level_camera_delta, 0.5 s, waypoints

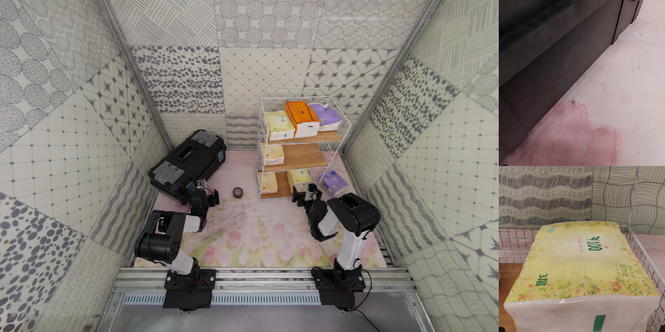R 288 800 509, -9 10 99, 100 -1 9, 92. L -215 830 496, -7 47 88, 100 -3 9, 93. Camera 892, 1 77 63, 100 -1 0

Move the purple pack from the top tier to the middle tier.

R510500433484502501501 L500500500500500500500
